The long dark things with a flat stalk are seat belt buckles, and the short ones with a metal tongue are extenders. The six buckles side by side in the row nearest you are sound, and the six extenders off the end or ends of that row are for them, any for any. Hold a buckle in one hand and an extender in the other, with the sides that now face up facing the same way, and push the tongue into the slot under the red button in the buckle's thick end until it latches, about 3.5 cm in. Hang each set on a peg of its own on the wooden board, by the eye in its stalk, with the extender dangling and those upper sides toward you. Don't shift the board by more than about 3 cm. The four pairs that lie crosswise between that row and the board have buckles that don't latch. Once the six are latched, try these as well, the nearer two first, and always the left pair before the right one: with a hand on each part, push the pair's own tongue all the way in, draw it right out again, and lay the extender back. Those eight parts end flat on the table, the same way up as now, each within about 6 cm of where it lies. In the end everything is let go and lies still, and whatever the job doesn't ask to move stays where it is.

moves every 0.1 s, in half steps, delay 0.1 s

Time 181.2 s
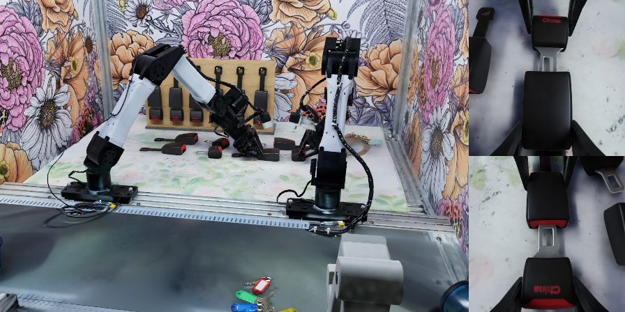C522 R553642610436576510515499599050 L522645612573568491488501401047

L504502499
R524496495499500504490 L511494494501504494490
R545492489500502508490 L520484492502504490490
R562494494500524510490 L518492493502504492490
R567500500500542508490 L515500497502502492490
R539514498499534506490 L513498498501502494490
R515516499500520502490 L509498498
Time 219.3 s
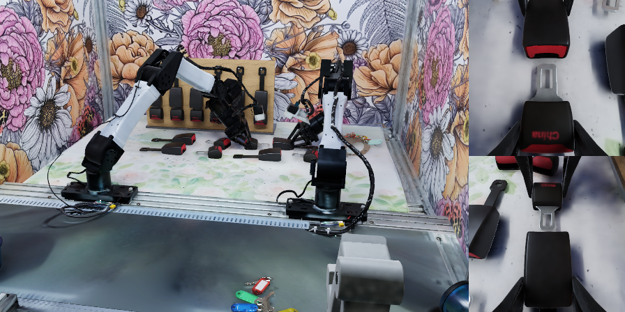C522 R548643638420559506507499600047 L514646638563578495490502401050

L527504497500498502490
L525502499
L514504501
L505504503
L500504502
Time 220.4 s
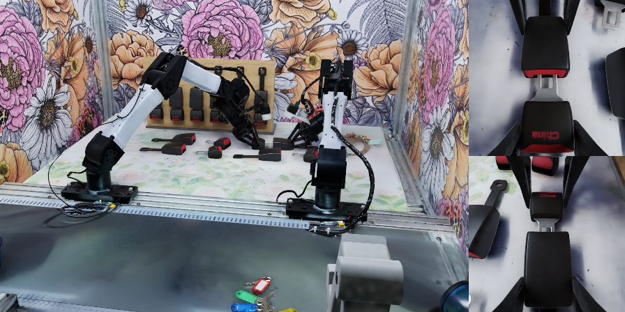C522 R548643638420559506507499600047 L520646637563578495490502401050

L497504504
L498504502
L498504502
hold
R496494501 L513494498503502496490
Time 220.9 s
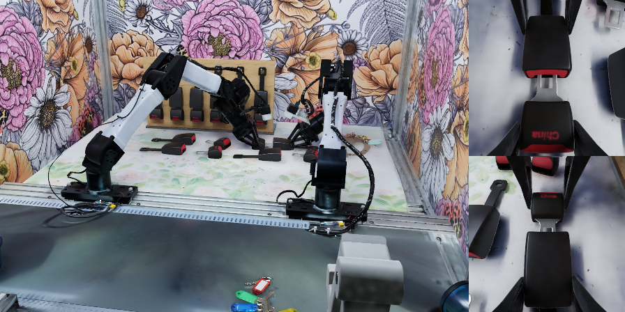C522 R548643638420559506507499600047 L520646637562578496490502401050

R490490500499500504490 L526482495503504495490
R486484499 L538472494504504493490
R482478498499498506490 L547464491504506491490
R484478499499500506490 L538466494502504490490
R485478503501500506490 L529466496502504488490
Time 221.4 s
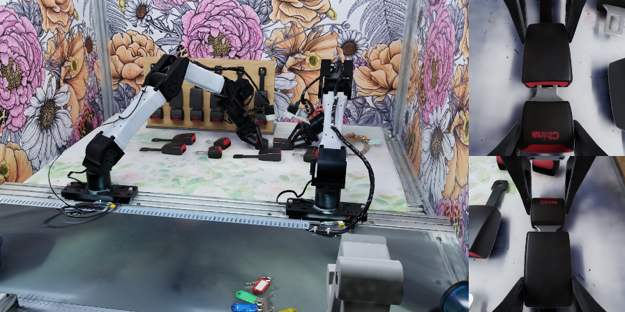C522 R548643637420560505507500600047 L523646637562579496489503401050

R485478505501500506490 L525468497502504488490
R485478505503500507490 L525468497504504489490
R485478505503500507490 L525468497504504489490
R485478505503500507490 L525468497505504487490
R485480505503500507490 L525470499505506487490
R487480505503500507490 L523470499504506489490
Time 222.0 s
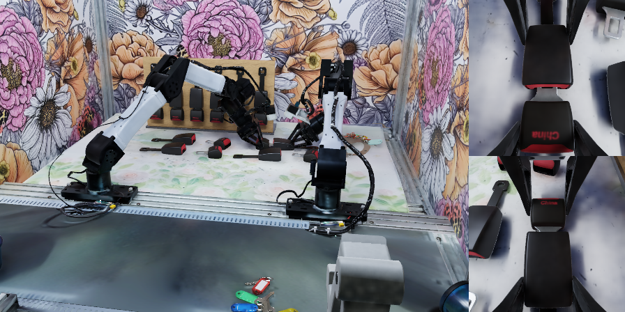C522 R548643637420560505507501600047 L523645636561579495490502401050

R486480507503500507490 L522470501504504489490
R488482508505498505490 L520470502504504489490
R490486508505498505490 L516476503504504489490
R488488508505498505490 L514478503502504490490
R489490506505498505490 L514480501502504490490
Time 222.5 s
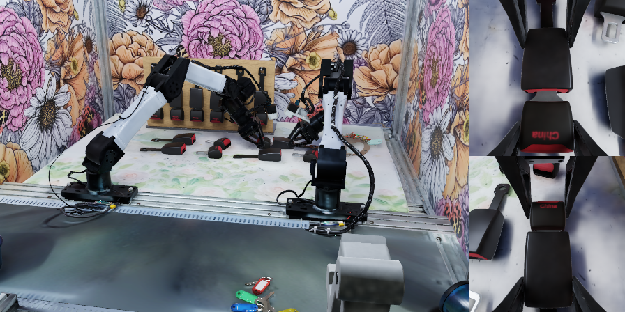C522 R548642637420559505507502600047 L524644636562578496490503401050

R489492504503498505490 L513482498502504492490
R489494502 L513484497502504492490
R489494502 L513484498502504492490
R489496502 L511484496502504492490
R490496500 L511486496501504494490
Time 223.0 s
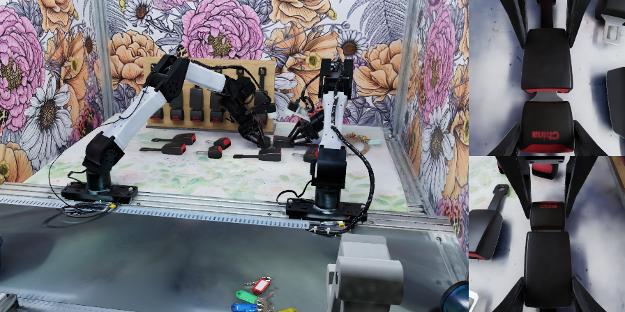C522 R548641638420559505507501600047 L525644637563578496490503401050

R490498500 L511486496501504494490
R490498500 L511486496501502494490
R490498500 L511486496501502494490
R490498500 L511486496501504494490
R490498500 L511486496501504494490
R490498500 L511486496501502494490
R490498500 L511486496501504494490
R490498500 L511486496501504494490
R496500499502500502490 L500492498500502498490
R502502500 L490498500500500500490
R508506502500502498490 L479502502499498504490
R514508501 L469508504498496508490
R520510502501502494490 L460514506498494510490
R526512501502504492490 L449518508497492514490
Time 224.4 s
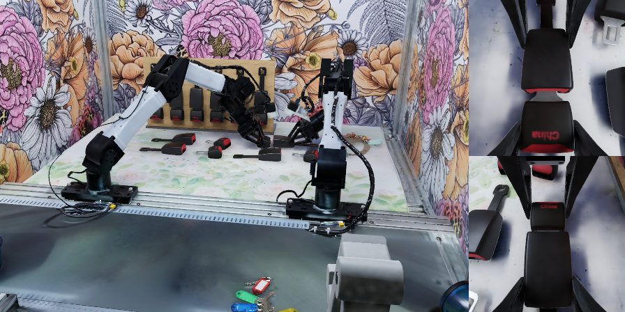C522 R548641638420559506507500600047 L524644637564577496490503401050

R526512501502504492490 L449518508497492516490
R524512501502504492490 L450516506497492516490
R524512501502504492490 L450516506496492518490
R524512501502504492490 L450516506496492518490
R524512501502504492490 L450516506496492518490
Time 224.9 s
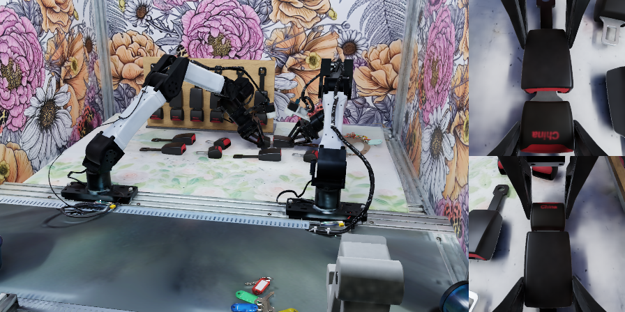C522 R548641638420559506507500600047 L524644637565576495489503401050

R524512501502504492490 L450516506496492518490
R524510503502502492490 L454514503496494518490
R525510505502502492490 L460514504499494516490
R525512505502502490490 L464516505497494516490
R522512504502502490490 L469518504497494514490
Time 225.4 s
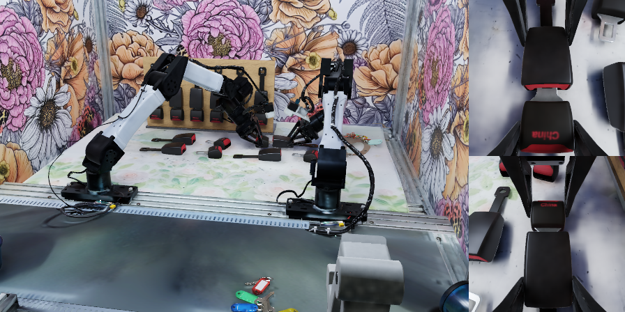C522 R547641637419558506507500600047 L522643637564577495489503401050

R520510504500502492490 L477518501498496512490
R516508499499502494490 L486516499498496510490
R513504498 L490514498499498506490
R506502499 L494510499
L498510500
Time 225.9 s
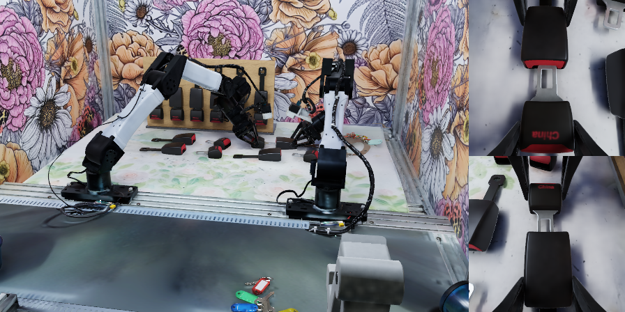C522 R550642638422562507508498600047 L519644637560580496491502400050

R492496498 L498510500
R492496498 L498512500
R492496498 L500510500
R492496498 L500508500
R494496499 L502508500
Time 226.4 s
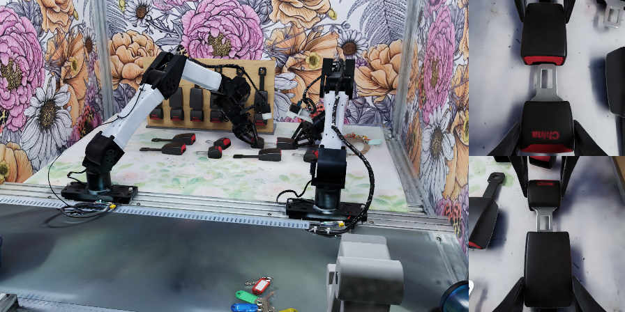C522 R551643638422563507508499600047 L519644637560580496491502400050

R496496499 L502506500
R496496499 L502506500
R496496499 L502506500
R496496499 L502506500
R496496499 L502506500
R498496500 L502506500
R498496500 L500506500
L500506500
L500506500
L500506500
L500506500
L500506500
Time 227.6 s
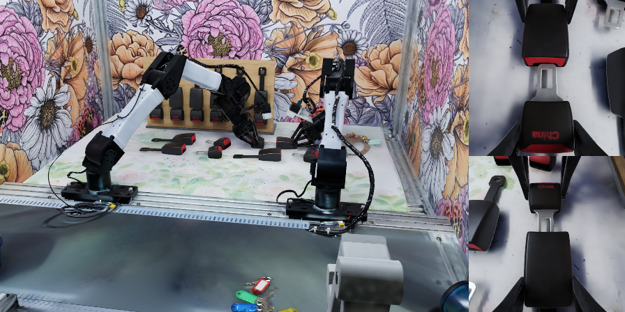C522 R551642638422562507508499600047 L519644637560580496491502400050

R492496500499498504490 L478498498498500498490
R482494498499498506490 L458490495501500494490
R484502499 L443490488500478492490
R487512502 L436486483500458492490
R490514500 L462492488500462492490
R492514500 L487500503503474495490
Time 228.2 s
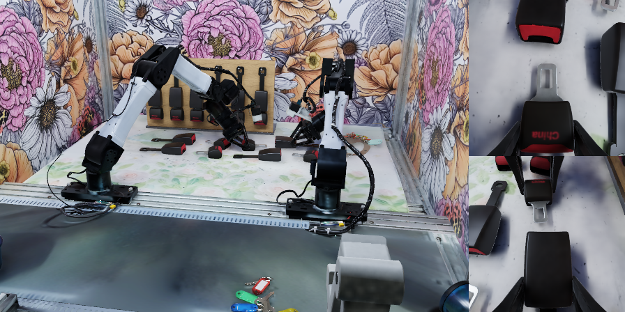C522 R550641638420560507509500600047 L510646634562578501501501400050

R492514500 L505498515505484497490
R492514500 L502498509502490498490
R492516500500498500519 L502498502500494500516
R492514500500498500519 L502500498500498500516
R494514499500498500518 L501500496500498500515
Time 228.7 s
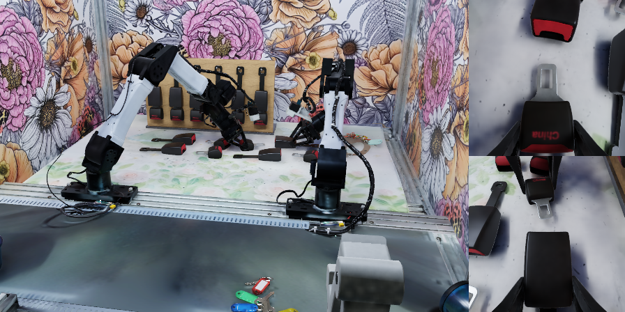C522 R549641638420559507509499600056 L510646635563577507509502400057

R498520498
R505520497497498495500
R507520495497498495500
R507492495497498495500 L500468500
R507464495497498495500 L500440500
